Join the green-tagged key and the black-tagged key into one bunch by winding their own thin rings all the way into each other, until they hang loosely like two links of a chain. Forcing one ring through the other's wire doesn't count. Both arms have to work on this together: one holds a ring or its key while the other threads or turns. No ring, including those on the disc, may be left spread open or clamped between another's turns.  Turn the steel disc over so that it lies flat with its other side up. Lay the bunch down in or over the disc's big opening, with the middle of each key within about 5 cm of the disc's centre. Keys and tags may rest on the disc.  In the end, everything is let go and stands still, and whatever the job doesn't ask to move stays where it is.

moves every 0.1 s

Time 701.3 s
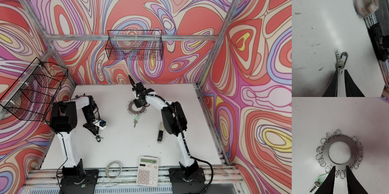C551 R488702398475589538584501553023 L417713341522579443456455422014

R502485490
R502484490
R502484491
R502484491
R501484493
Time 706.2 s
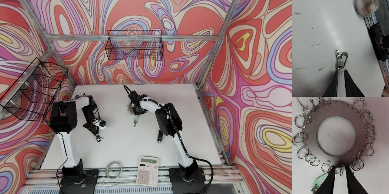C551 R491715388498595530594491533023 L417713341522579443456455422014

R502500499
hold
hold
hold
hold
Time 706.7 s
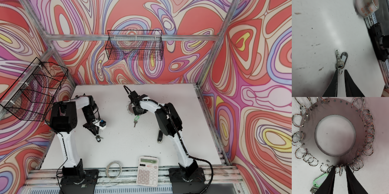C551 R491715387499595530594490533023 L417713341522579443456455422014

hold
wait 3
R501498501
R503498501
R502498501500500501476
R502498501500499501476
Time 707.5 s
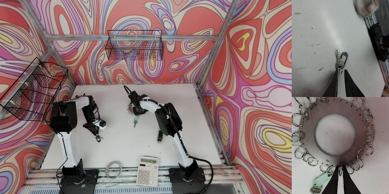C551 R492715387500595530594490533005 L417713341522579443456455422014

R502498501500499501491
R501498500
hold
hold
hold
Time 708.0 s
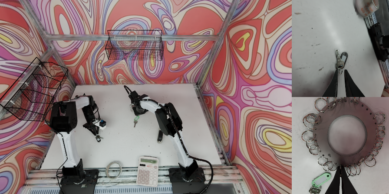C551 R492716387500596530594490533001 L417713341522579443456455422014

R500498500
hold
R500498500
R500498500
R500498499
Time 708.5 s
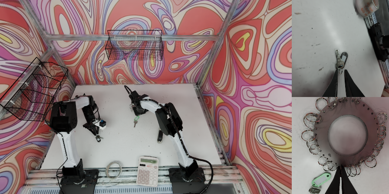C551 R492716387499596529594491534001 L417713341522579443456455422014

hold
hold
hold
R500498500
hold
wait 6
